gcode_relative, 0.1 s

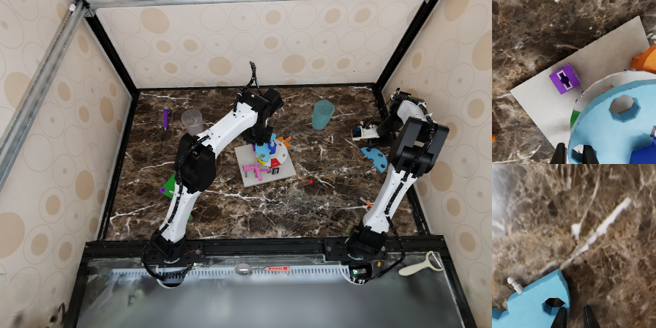R 406 -452 24, 3 13 -99, 100 -4 3, 16. L 369 10 114, 13 -3 -99, -30 -95 -1, 15. Camera -150 43 923, 47 1 -88, -2 -100 -2

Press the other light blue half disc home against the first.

T1 G91 G1 X0.0 Y0.0 Z0.0 A-0.2 B0.0 C0.1 S16.9
T2 G91 G1 X0.0 Y0.0 Z0.0 A0.0 B0.0 C0.0 S13.8
